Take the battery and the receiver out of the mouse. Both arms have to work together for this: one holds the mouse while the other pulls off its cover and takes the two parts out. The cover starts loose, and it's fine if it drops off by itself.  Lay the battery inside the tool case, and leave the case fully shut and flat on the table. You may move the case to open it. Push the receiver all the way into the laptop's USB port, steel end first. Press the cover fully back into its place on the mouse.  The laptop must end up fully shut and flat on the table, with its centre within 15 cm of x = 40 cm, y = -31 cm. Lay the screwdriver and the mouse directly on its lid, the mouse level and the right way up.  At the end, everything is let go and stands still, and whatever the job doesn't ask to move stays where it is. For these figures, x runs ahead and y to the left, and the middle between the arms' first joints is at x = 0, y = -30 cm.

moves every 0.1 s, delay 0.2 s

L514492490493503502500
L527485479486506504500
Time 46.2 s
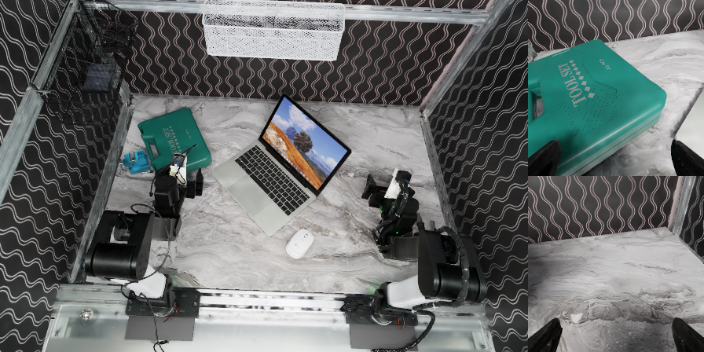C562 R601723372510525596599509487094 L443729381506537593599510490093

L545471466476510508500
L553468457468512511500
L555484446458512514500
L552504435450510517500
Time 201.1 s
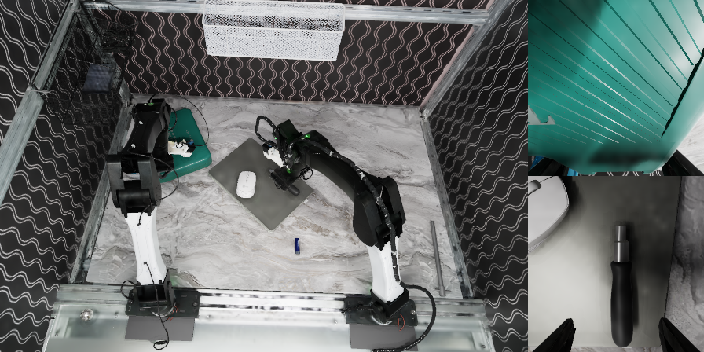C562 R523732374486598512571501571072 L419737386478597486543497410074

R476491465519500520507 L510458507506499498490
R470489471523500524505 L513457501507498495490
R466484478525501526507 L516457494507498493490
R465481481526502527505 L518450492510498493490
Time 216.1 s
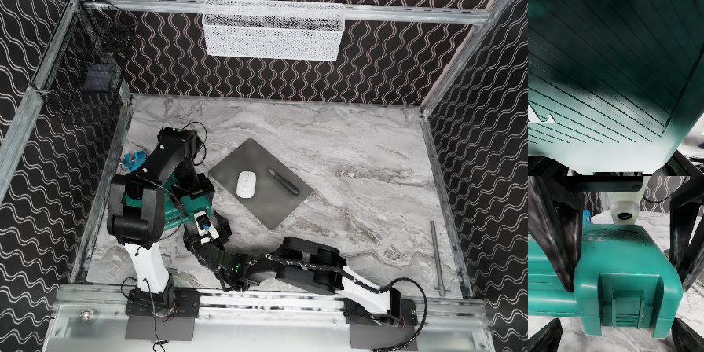C562 R457737342453521586588504547093 L457729346516592463590501544074

R503504511500501493500 L504499496498499497490
R503501511500501494500 L504498496498499497490
R503499511500501494500 L504498496498498497490
R503498511500501494500 L503498496498499498490
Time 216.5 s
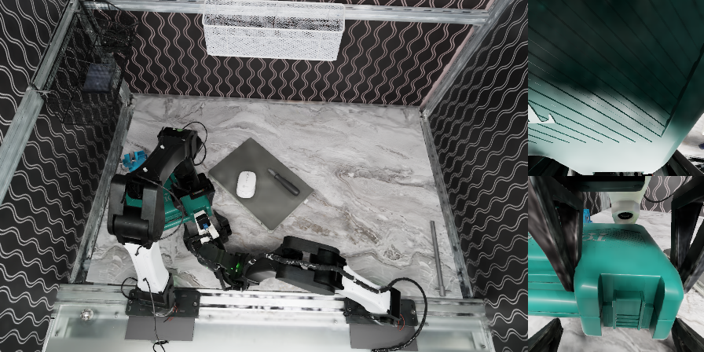C562 R457738343454522586588503547093 L457730347517592463590501543074

R502497511500501495500 L502499496
R502497511500501495500 L501499496
R502497511501501496500 L501499496
R502497511501500496500 L501499496
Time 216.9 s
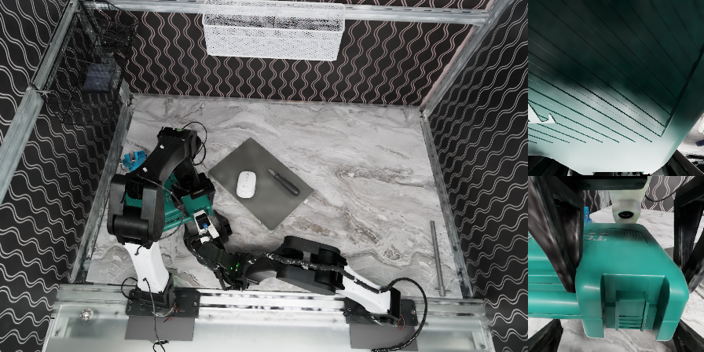C562 R457738343454523586588502547093 L458729346519591463590499544074

R502497511501500496460 L501499496
R502497510501501497460 L500499496
R499496507500499499460 L502499497
R497496505500499499460 L503499497
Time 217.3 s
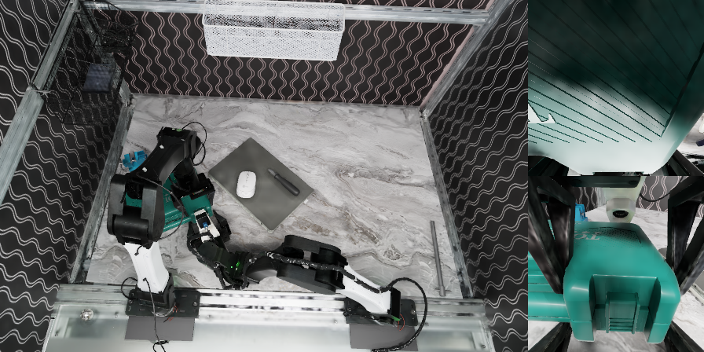C562 R458738344456524587589499546076 L457729346519591463590500544074

R497496505500499499460 L503499497
R497496505500499499460 L503499497
R498496505 L503499497
R498496505 L503499497
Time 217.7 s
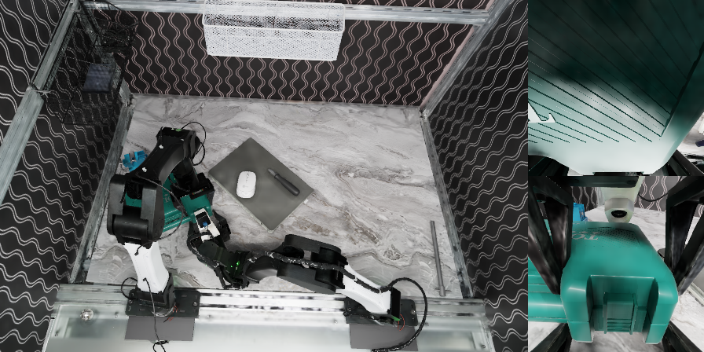C562 R458738344456524587589498546074 L457729346519591463590500545074

R498496505 L503499496
R497496505 L503499496
R497496505 L503499496
R497496505 L503499496
R497496505 L503499496
R498496505 L503499496
R497498505499499499490 L502496498501500501490
R497501505 L502493499504500502490
R497505504497499498490 L501489501507500504490
R498509505496499497490 L500485502511500506490
R498513504494499497490 L499481504514500508490
R500519504493499496490 L499478506516500508490
R501526503492499495490 L500477508515500506490
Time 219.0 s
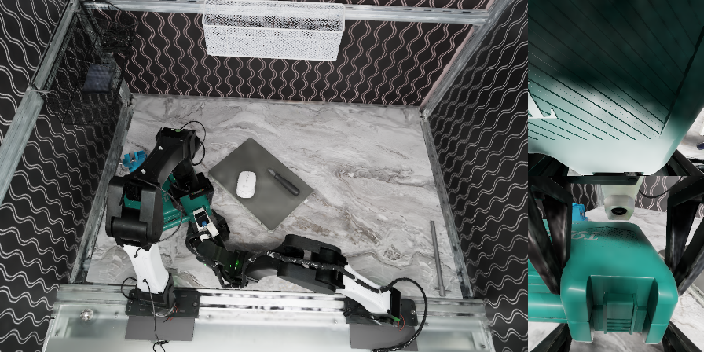C562 R458737344456524587589498546074 L456729347516593466590501544074

R503534503490499493490 L501477509514499504490
R506542503489499492490 L501477511512499502490
R508548502488499490490 L501475513512499501490
R509552502488499490490 L502472515513499501490
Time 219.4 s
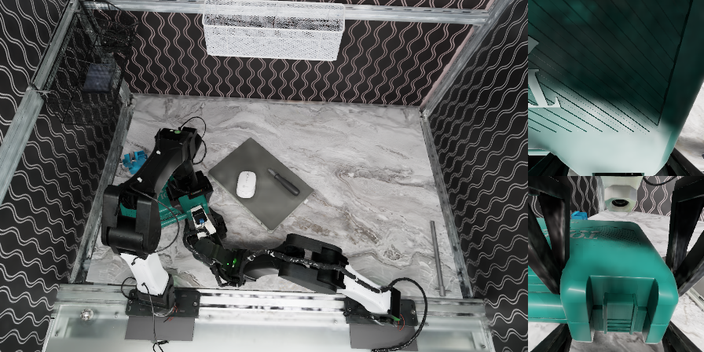C562 R456734345456523587589501545074 L455726347509596474590503544074

R510555502487499489490 L501468517514499501490
R512559502487499488490 L502467519515499500490
R513563501486498487490 L502466520516499499490
R515566499486498486490 L503468519516499498490
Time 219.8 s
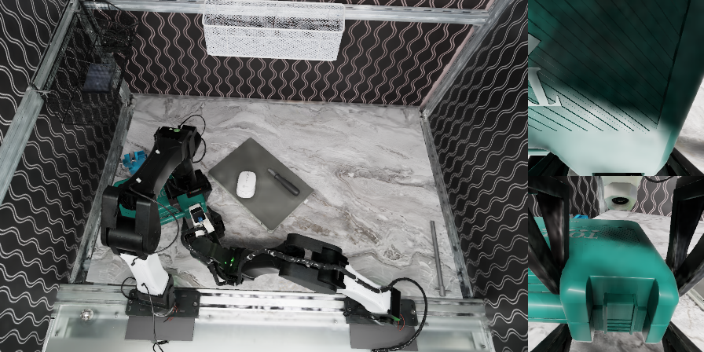C562 R454733345456523587589503545074 L454724348507596474590505543074

R516568498486498486490 L503469519516499498490
R516569498486498486490 L504470519515499497490
R516570498486498486490 L504471518515499497490
R517571497486498485490 L504472518515499497490
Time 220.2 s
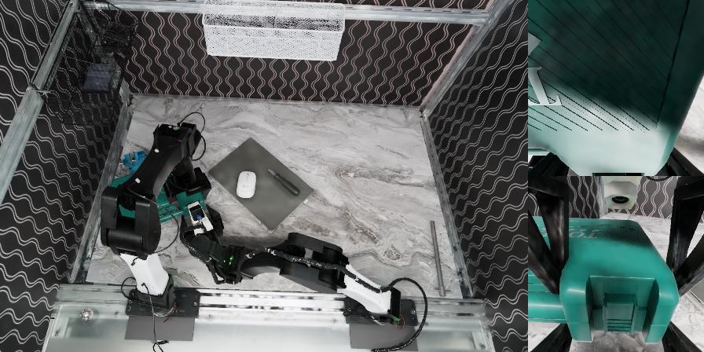C562 R454731346455523587589504545074 L453722348505597475590506543074

R517573497486498485490 L505473518515499497490
R517573497486498485490 L505473518515499497490
R517573497486498485490 L505473518515499497490
R517573497486498485490 L505474518515499497490
R517573497486498485490 L505474518515499497490
R518575497484498484490 L504472519516499497490
R518577497483498483490 L503470521517499497490
R518579497481498482490 L503468523518499498490
R518581497480498481490 L502467524519499498490
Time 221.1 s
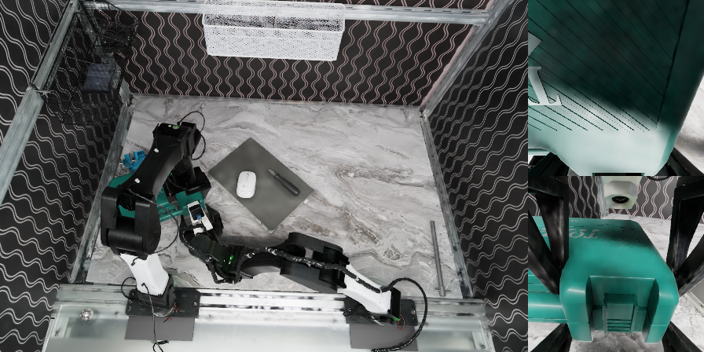C562 R453730346455523586589504545074 L453722349505597475590507543074

R520584496479498480490 L503466525520499498490
R521587495478498479490 L503466525520499498490
R522588494479498480490 L504467524519499498490
R523589493480498480490 L505468523518499497490
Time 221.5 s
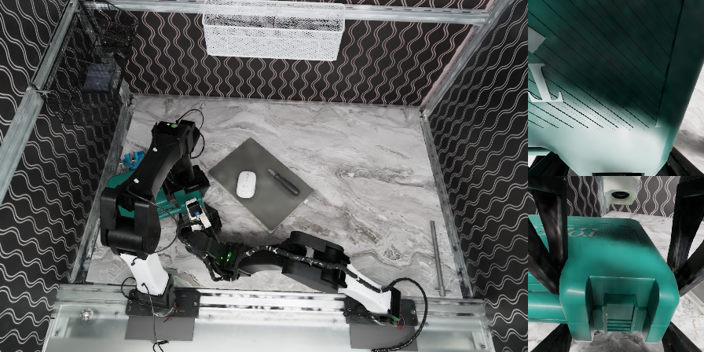C562 R452729347455526586589505545074 L452720350503597477590508543074

R524590492481498480490 L506469521518499496490
R524591492482498481490 L506470521518499496490
R524591492482498481490 L506470521518499496490
R524591492482498481490 L506470521518499496490
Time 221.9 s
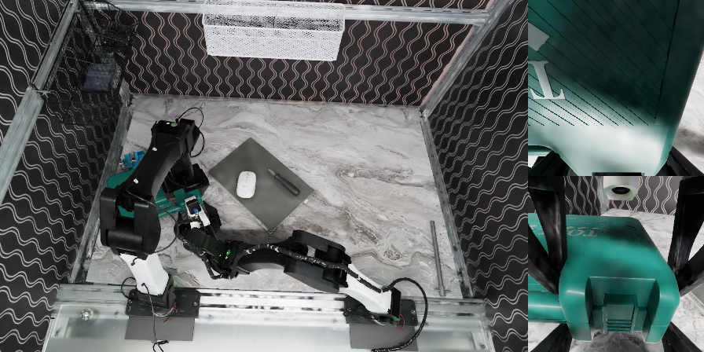C562 R452729348455528585589506545074 L451720350502597478590508543074

R524591492482498481490 L506470521518499496490
R524591492482498481490 L506470521518499496490
R524592492481498480490 L505468523519499497490
R524594492480498480490 L504466525520499497490
R524595492479498479490 L503464527521499498490
R525596491478498478490 L502462528522499498490
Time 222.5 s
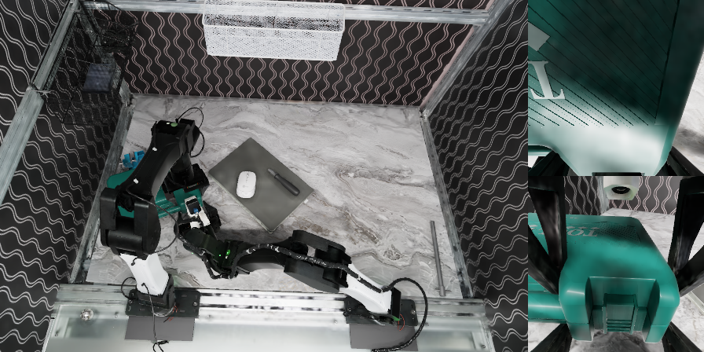C562 R452728348455528585589506545074 L451720350502598478590508543074

R526599490477497478490 L502462529522499498490
R527602489476497477490 L502461530523499498490
R527603488477497477490 L503463529522498498490
R527605487477497478490 L503465528522499498490
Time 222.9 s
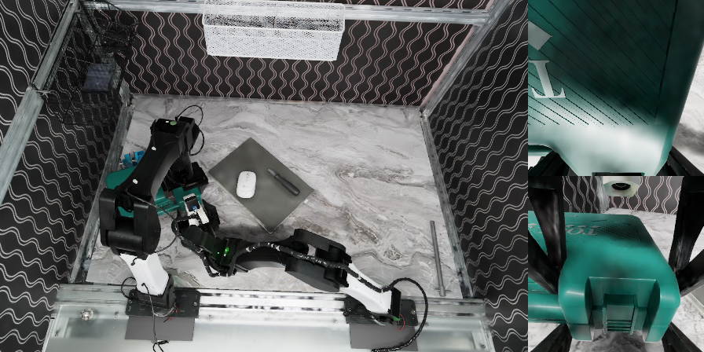C562 R451727349456529585589506545074 L451718351500598479590509543074

R528606486478497478490 L503466527521498497490
R529606486478497478490 L504467527521498497490
R529607486478497478490 L504467527521499497490
R529607486478498478490 L504467527521499497490
